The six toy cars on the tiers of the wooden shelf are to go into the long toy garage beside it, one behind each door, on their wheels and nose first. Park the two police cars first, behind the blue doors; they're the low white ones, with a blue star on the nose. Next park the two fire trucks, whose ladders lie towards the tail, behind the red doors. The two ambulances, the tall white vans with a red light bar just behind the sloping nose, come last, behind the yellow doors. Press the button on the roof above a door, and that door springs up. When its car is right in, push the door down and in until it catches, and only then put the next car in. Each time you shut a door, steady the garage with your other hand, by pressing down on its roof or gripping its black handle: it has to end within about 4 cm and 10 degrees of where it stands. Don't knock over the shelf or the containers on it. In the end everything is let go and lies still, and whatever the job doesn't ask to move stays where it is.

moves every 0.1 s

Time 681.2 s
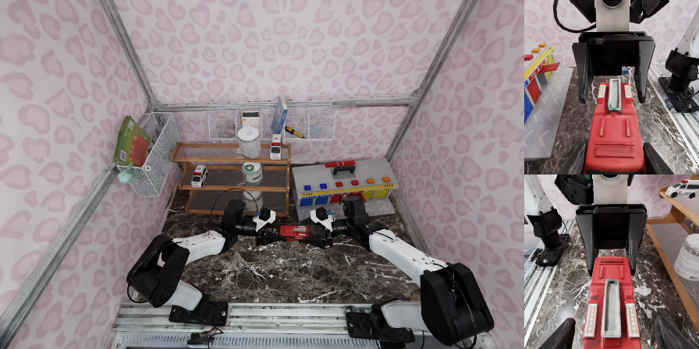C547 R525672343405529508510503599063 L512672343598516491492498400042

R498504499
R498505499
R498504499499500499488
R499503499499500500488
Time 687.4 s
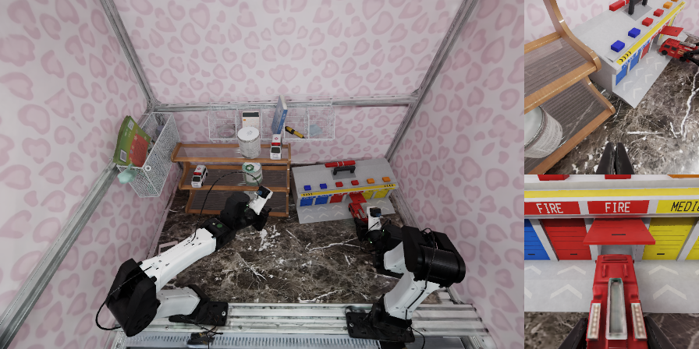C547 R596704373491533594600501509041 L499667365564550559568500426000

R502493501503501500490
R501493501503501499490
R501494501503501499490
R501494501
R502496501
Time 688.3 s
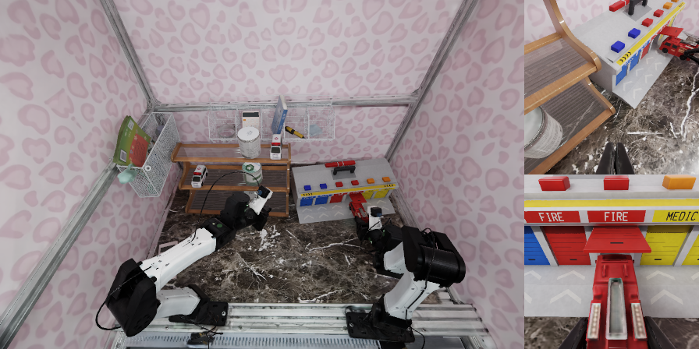C547 R596702374492530595600500509041 L499667365564550559568500426000

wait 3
R500502509
R500504518501501500490
R500504517
R500501513
R501497506
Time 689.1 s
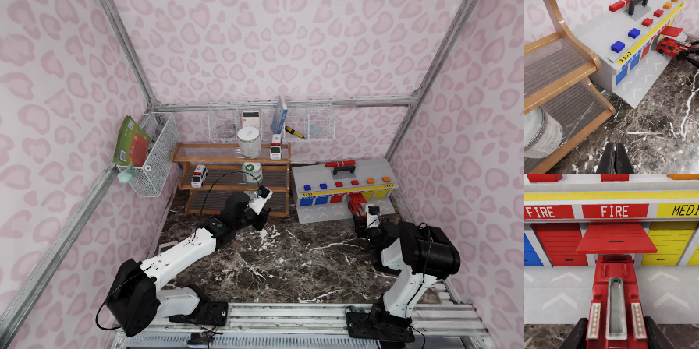C547 R596705377493531595600500508041 L499667365564550559568500426000

R501496505
R500500518499500500490
R499505531497501501490
R498507540497501501490
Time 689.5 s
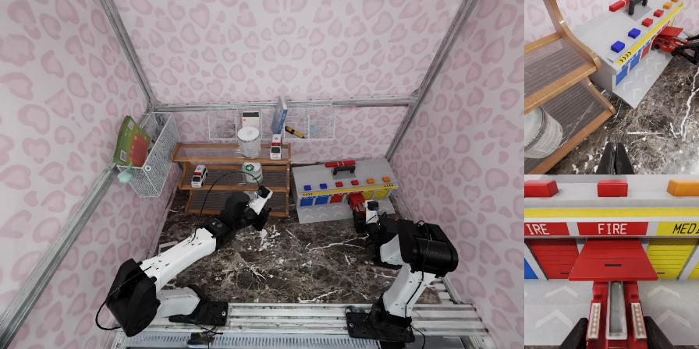C547 R596703381493529595600499508041 L499667365564550559568500426000

R496511539496501501490
R496515532495500501490
R497514528496500501490
R498513517496500501517
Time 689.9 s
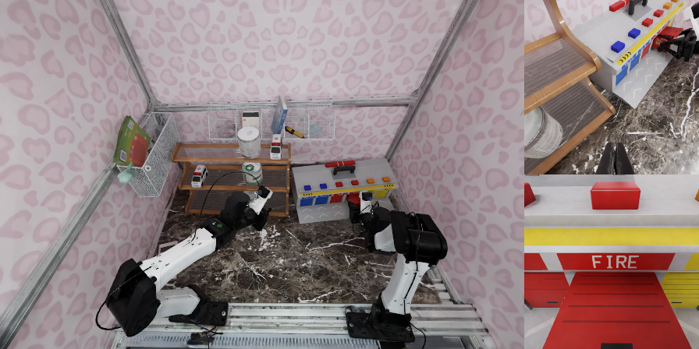C547 R595704394492529595600499508041 L499667365564550559568500426000

R499512509496500501517
R499508498497500500516
R499505491
R499504485498499500500 L511495508501497499500
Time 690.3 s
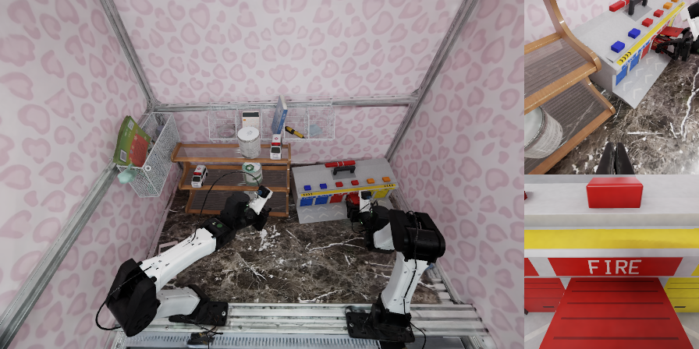C547 R595706395492530595600500508057 L499667366564549559568500427000

R499502480500498499500 L523489517501494498500
R500495482503498498500 L530487522501493497500
R502488485505498498500 L537492520500494498500
R502485486506498497500 L539496517500494499500
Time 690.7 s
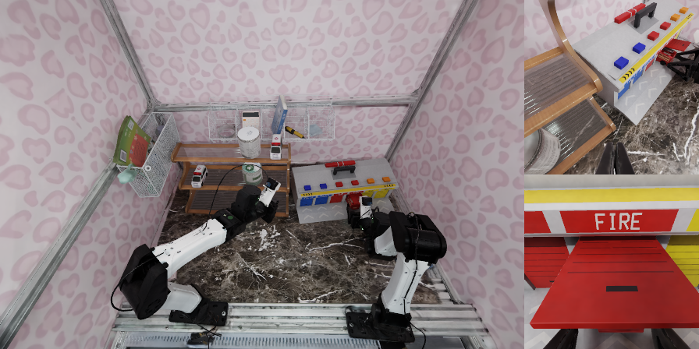C547 R595708389493531595600500508057 L508664372561549562572500430000

R501485486506498497500 L542499517499495500500
R500488490505498497500 L530500512500496499500
R499495493503498498460 L529504512499496501500
R500501495502498499460 L531506513497496502500
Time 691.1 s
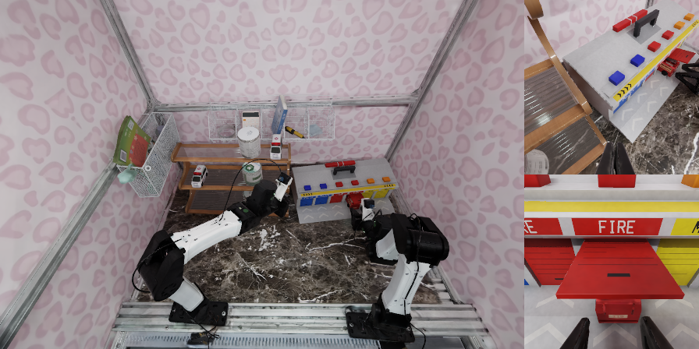C547 R595705386493527596600498508028 L518663377558549565574500433000

R500507494501498500473 L540507515497497503500
R500511496500499501494 L539511518496497503500
R499514498 L535515520496496504500
R498512501499499502500 L534515523496496504500
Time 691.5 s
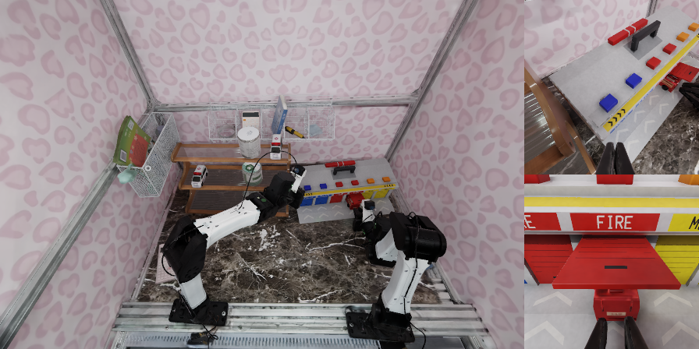C547 R596707386493526596600498508012 L531663385556551566576500435000

R498508507 L530514527496496504500
R499507513 L526516529496496504500
R500505517500500501500 L522518530496495504500
R498508519498500501500 L521520532495495504500
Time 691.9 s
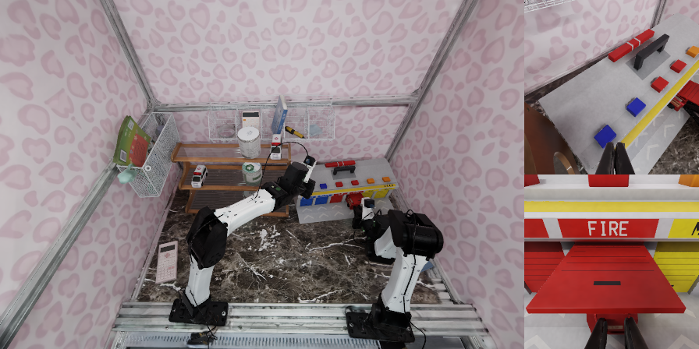C547 R596707390493523597600498507012 L541663395553551567578500438000

R496513519495500501500 L521522533495495505500
R496515515494500501500 L514522527495496504500
R498516516494501501500 L512523526495496505500
R498517518493501501500 L512524526495496505500
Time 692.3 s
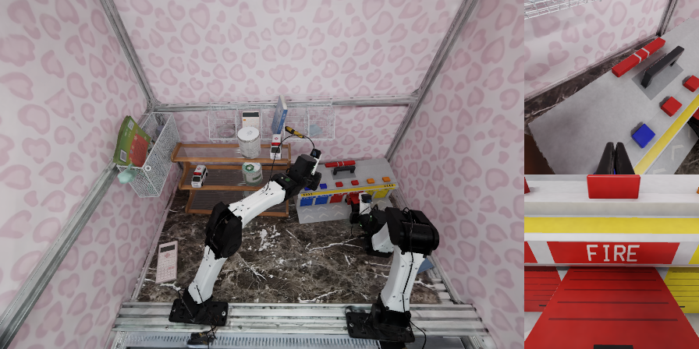C547 R595706395493522597600498508012 L547664404551553568580500440000

R497515522494500501500 L516523527496496504500
R496513523495500501500 L514529523496497504500
R497515515494500501500 L508530510495499505500
R496519507493500501500 L505526501496501505500
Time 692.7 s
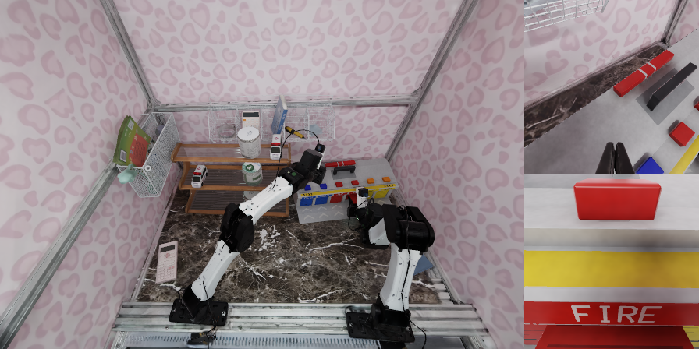C547 R595706403492522597600498508012 L553666412549553569582500442000

R498517486492499500500 L502520497496501504500
R500514470491498499500 L503514497498501503500
R500512469492498499500 L503513498
R501501466494498499500 L503514498
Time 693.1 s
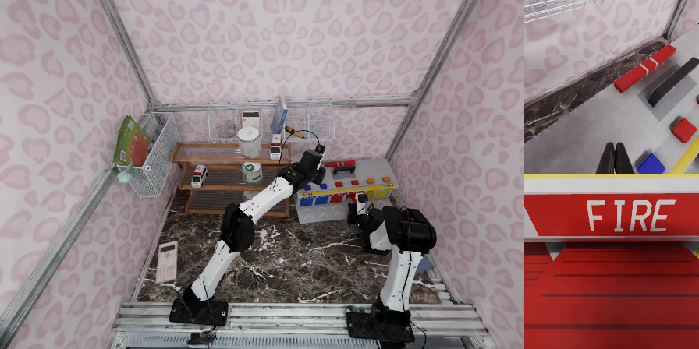C547 R594711396492530595600499508012 L552666412549554569582500442000

R501494465496497499500 L503514498
R499496467495497499500 L503514498
R499496466495497499500 L503514498
R499497467495497499500 L503513499
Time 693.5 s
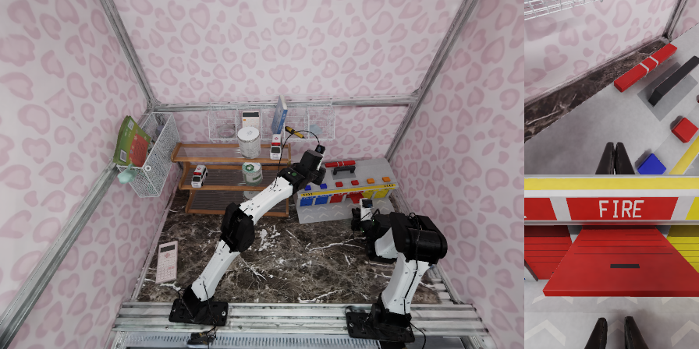C547 R595709386492533594600499508012 L553668412548554569582500442000

R500498464495497500500 L502511499
R500500475496497500500 L501507499
R499499480497498500500
R498499482497498499500 L500497500
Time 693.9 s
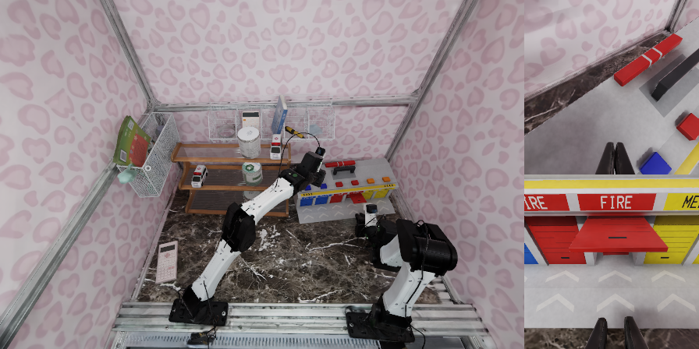C547 R596707378493534594600499508012 L553671412547556568582501442000

R499498480497498499500 L500497500
R500497483498498499500 L500497500
R500500486497498500500 L499497500
R498502492497498500500 L500497500
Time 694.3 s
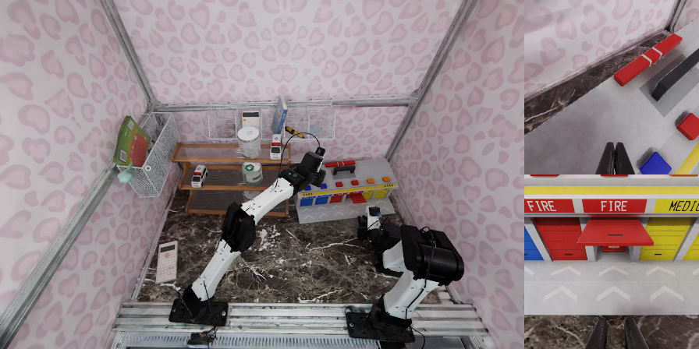C547 R597705374493534594600499507012 L553671412547556568582501442000

R498502497498499500500 L500498500
R498500501499499500500 L500498500
R499499503500499500500 L499498500
R500498504 L500498500
R501499504 L500498499
R500499503 L500497499
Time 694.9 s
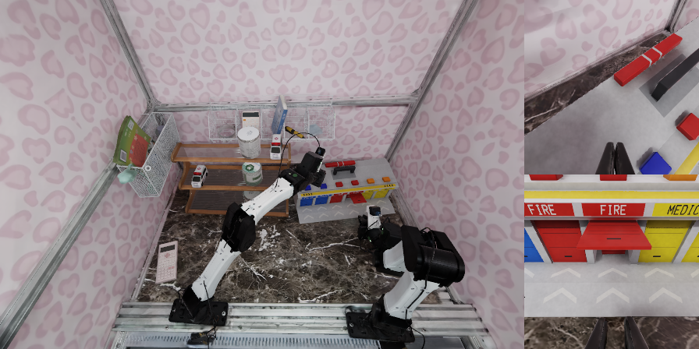C547 R597704375494533594600498507012 L553671412547556568582501442000

L500498500
L500497500
L500497500
L500497500
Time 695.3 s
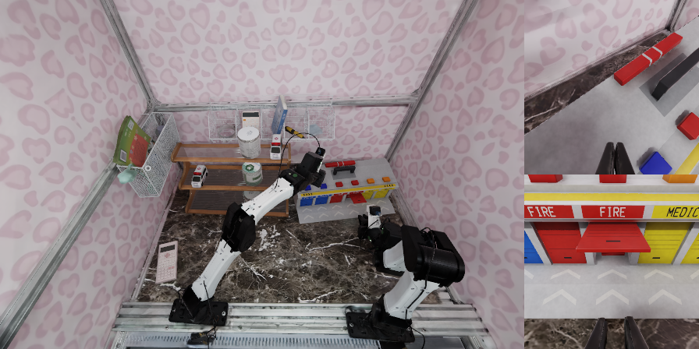C547 R597704375494533594600498507012 L553671412547557568582501442000

R500502500 L500497500
R499503499 L500497500
R499502499 L500497500
L500497500
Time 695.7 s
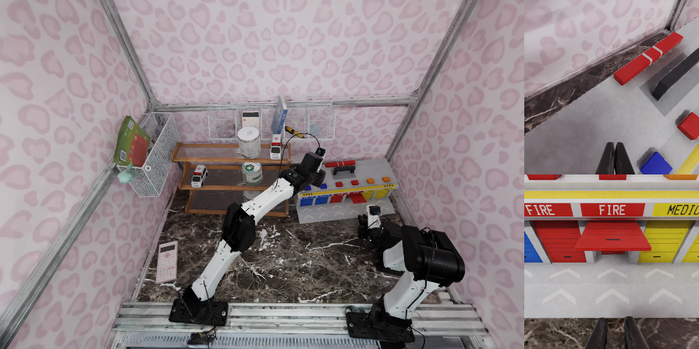C547 R597704375494534594600499507012 L553671412547556568582501442000

L500497500
L500497500
L500496500
L499497500
L499497500
L500497500
L500497499
L500497499
L499497500
L499497500
L500497500
L500497499
L500497500
L500498500
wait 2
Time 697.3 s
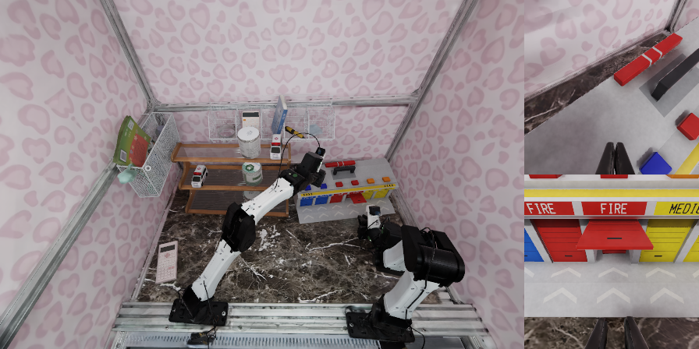C547 R597704375493534594600499508012 L553671412547556568582501442000

R504493500497499501540 L500506503501500499500
R508487500493498501540 L500514507501500498500
R512473501493498501540 L500528507500501499500
R515466502494499501520 L501539506499501501500
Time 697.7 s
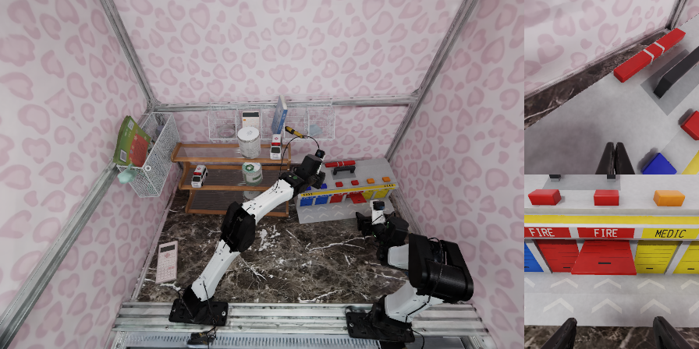C547 R600695377493534594600498509065 L553675412548556568581501442000

R508484497492499502511 L500532506
R507490498492500502500 L498528505498501502500
R507488500493500502500 L497529504497501503500
R512474505497501501500 L495538501494501506500
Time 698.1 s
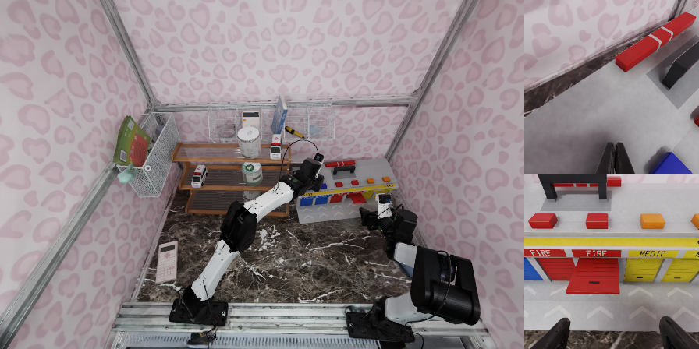C547 R603689377492537593600499509071 L552680413547557567581501442000

R511470506 L494540500494500506500
R505479517501499502500 L495540499493500506500
R498492528500497504500 L494543498492500507500
R495498536500496506500 L494542498492500507500
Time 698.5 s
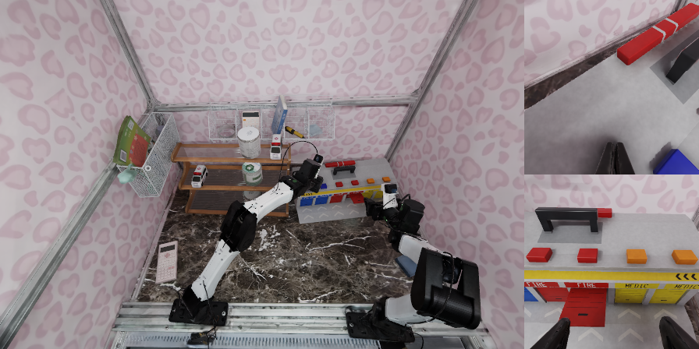C547 R605680384492534594600498509071 L552681413546558567581502442000

R494516529500496506500 L494543498492500507500
R494529519502496505500 L494543498492500507500
R496528510503497504500 L494544498492500508500
R499532505503498504500 L493544497492500508500
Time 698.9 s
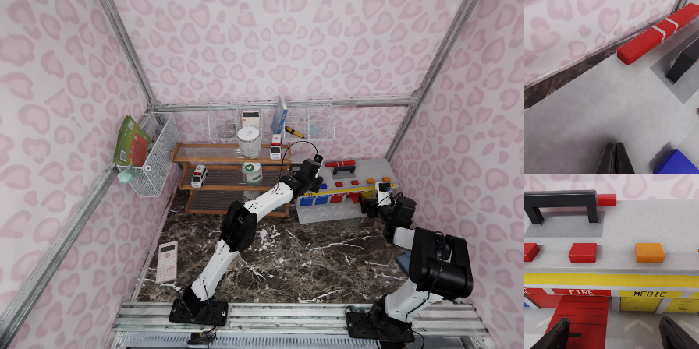C547 R604689390487535593599502513071 L552681413546558567581502442000

R502533502504499503500 L493545497492500508500
R503531501504500503500 L493545497492500508500
R502532509503499503500 L493546497492500508500
R500528518504499503500 L492547497491500508500
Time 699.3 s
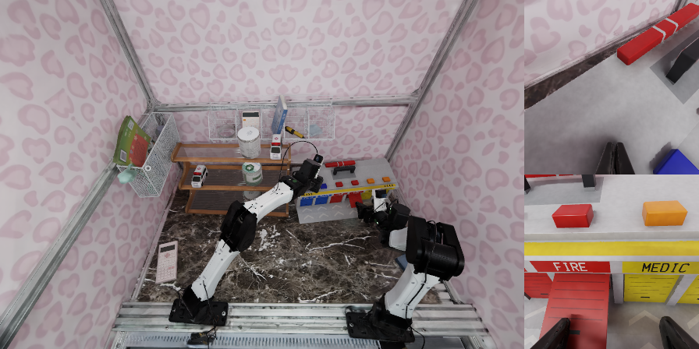C547 R604699390485534593599504514071 L552681413546558567581502442000

R503530525502502502500 L492548497491500509500
R507531527500505502500 L492549497491500509500
R507519519500506501500 L492549496491500509500
R506524507495511502500 L492550496491500509500
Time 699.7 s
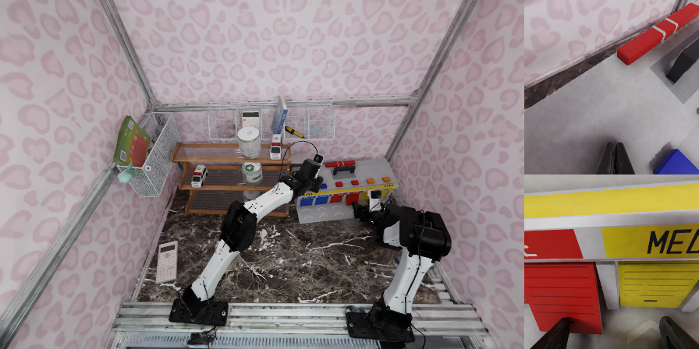C547 R605710397486534593599507513071 L552681413546558567581502442000

R504532496490516503500 L491551496491500509500
R503530495491514503500 L491551496491500509500
R504536490489518503500 L491552496490500509500
R506541485486523504500 L491553496490500510500
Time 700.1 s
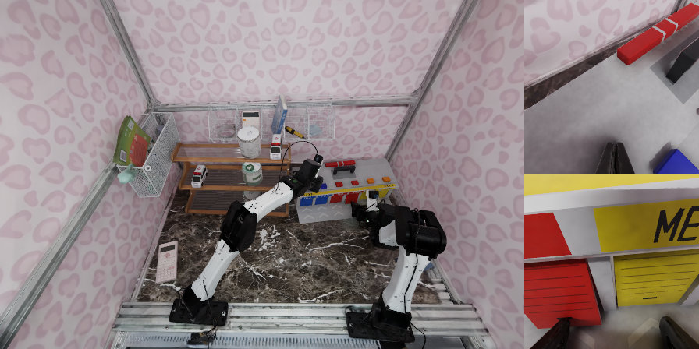C547 R605711398496536593600506502071 L552681413547558567581502442000

R504545482484527503500 L491554495490500510500
R503549479482529503500 L490554495490500510500
R499540487487524502500 L491553496490500510500
R495529495491518502500 L492552497491500509500
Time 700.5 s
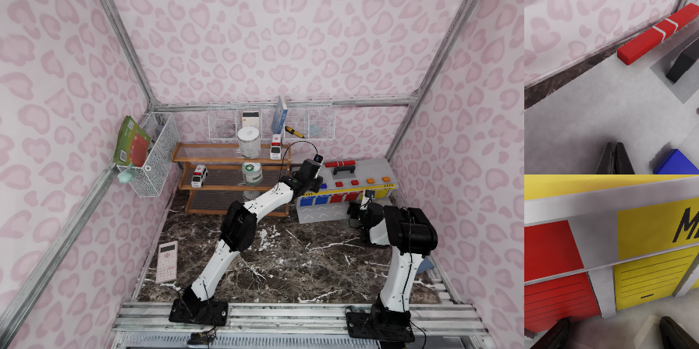C547 R604712399517536592598504480071 L552681413546558567581502442000

R494511500498506501500 L497529500495500504500
R493492506503497500500 L503505503500501500500
R494493497501491500500 L504491499500500499500
R494494489499487501500 L504478496
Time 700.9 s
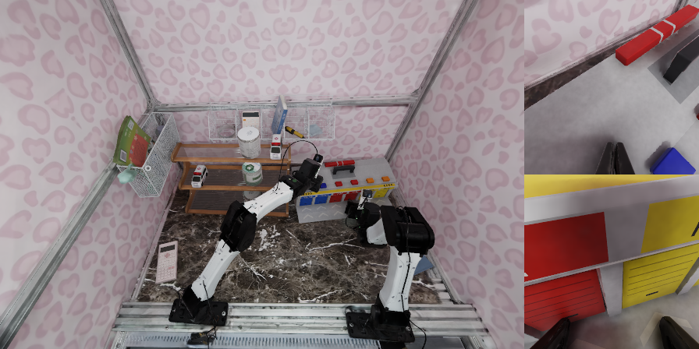C547 R602712399516536592598504481071 L552679413547557567581502442000

R495494482497486501500 L503469493500500499500
R499489478496486500500 L502471494500499499500
R501485478496485500500 L502479492
R500480478495485499500 L502491493
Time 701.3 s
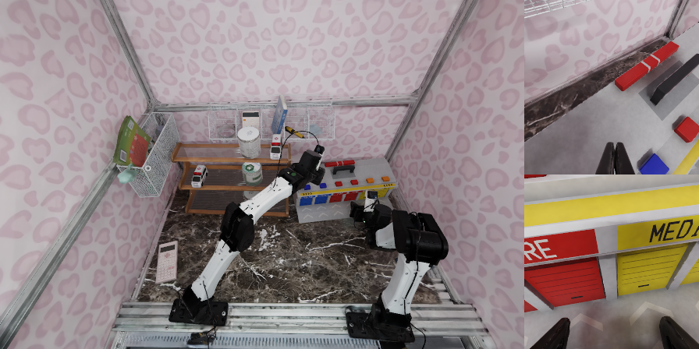C547 R604707394505538593600504493071 L552666413549553569582500442000

R497479478494487499500 L502502495
R493487482494489500500 L501518497496500503500
R494492486495492500500 L501524497496500504500
R497499488495495500500 L502522498496500503500
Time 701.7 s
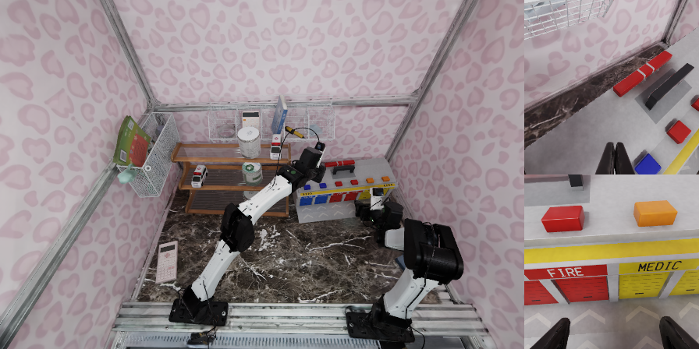C547 R604698391497537593600502502071 L552663412549553569581500442000

R500498490496497500500 L502520498496500503500
R501493492 L502517499497500502500
R502491494499498500500 L502516499497500502500
R502492495500499500500 L503515499
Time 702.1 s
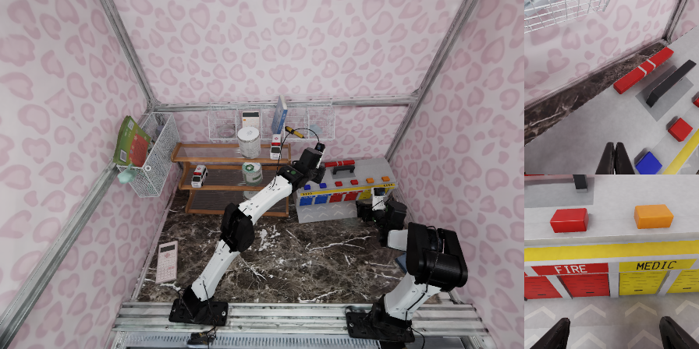C547 R604696389495539592600502505071 L552664412549554569582500442000

R502492496 L502515499
R502491497500499499500 L503514499
R502491497 L502513500
R502494499 L502512500
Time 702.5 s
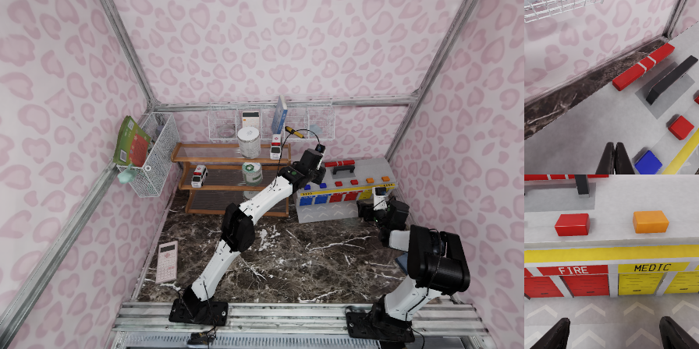C547 R604695388494539592600501506071 L552667412548555568582500442000

R502496501501501500500 L501507500
R502497501
R502497502
R502497502 L500498500
R502497502 L500498500
R502497502 L500498500
R502497501 L500498500
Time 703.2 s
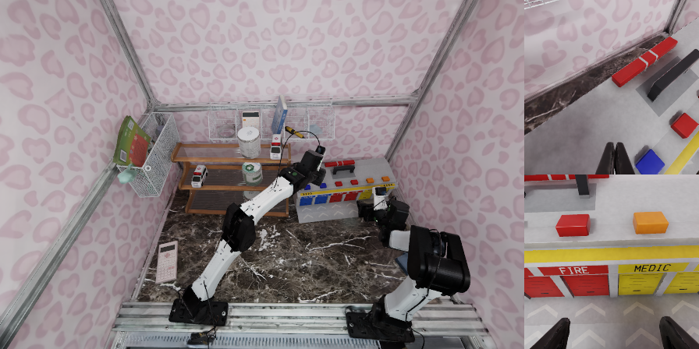C547 R604695388494539592600501506071 L552669412548556568582501442000

R502497501 L500498500
R502498501 L500498500
R502499501 L500498500
R502499501 L500498500
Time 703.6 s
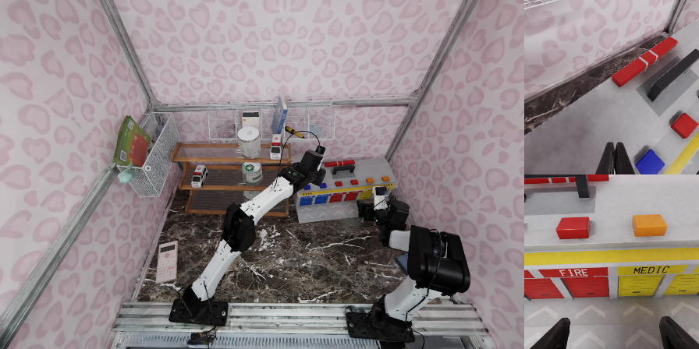C547 R604694388494539592600501506071 L552669412548556568582501442000

L500498500
L500498500
L500498500
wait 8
R502497498493501500460 L496497492502496499540
R505493496487502500460 L492496485504492497540
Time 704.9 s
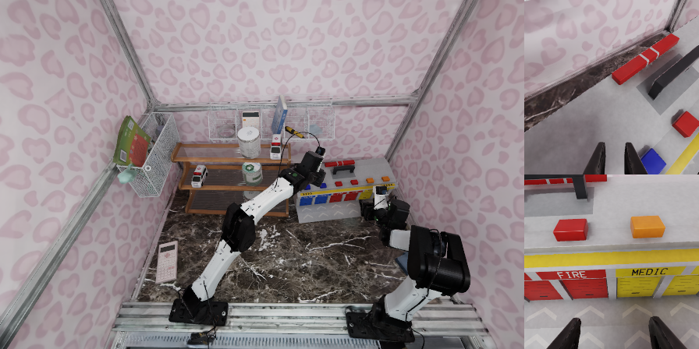C547 R605694389495540591600502505043 L552673411546558567582501443026

R506484494485502499460 L486490472505490497540
R505479491485502499468 L484468468509489493540
R502489489486501500477 L486452476511490491540
R500497487485501500500 L484449478512490490525
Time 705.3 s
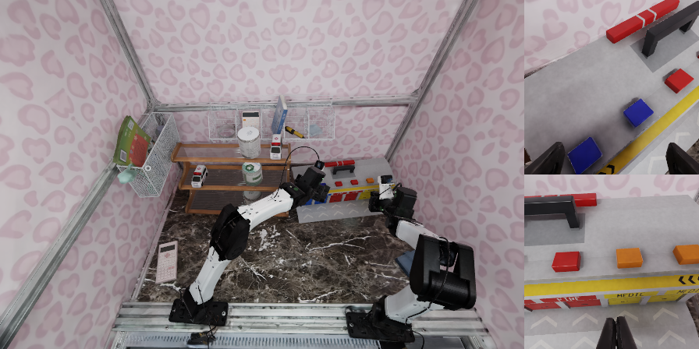C547 R607683390498546589600500502000 L548676399541560569585504447081

R500500486485501501500 L482457477510489491508
R501493487486501500500 L478471469508488494500
R500490490490500500500 L484476476506490496500
R499490492489500499500 L483475475506491496500
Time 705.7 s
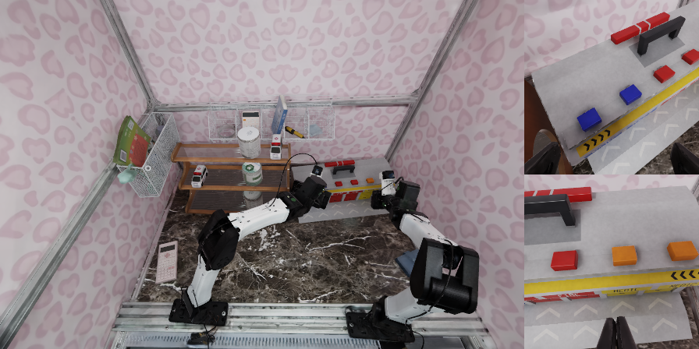C547 R608681389499555583600501500000 L544670388538554575588504453088

R499494492487500500500 L480474474507491496500
R499493494486500500500 L475476467506490497500
R497497494488500500500 L481475473506491497500
R497501496486500500500 L478469477506491497500
